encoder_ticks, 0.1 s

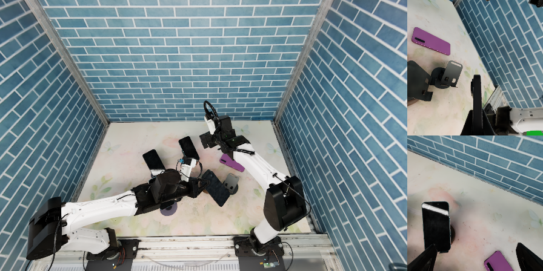R joints 24 92 77 -22 0 -6, 438 -118 230, 74 31 -60, 44 -89 8, 93. L joints -62 79 49 8 3 -51, 192 -89 216, 38 -85 -37, -45 -52 73, 8. Camera -124 -76 884, 65 -1 -76, -2 -100 -1
2321,3091,2925,1796,2051,1979,93,1338,2944,2609,2142,2082,1468,8

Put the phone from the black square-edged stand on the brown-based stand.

2321,3091,2925,1796,2051,1979,93,1348,2944,2586,2234,2034,1473,0
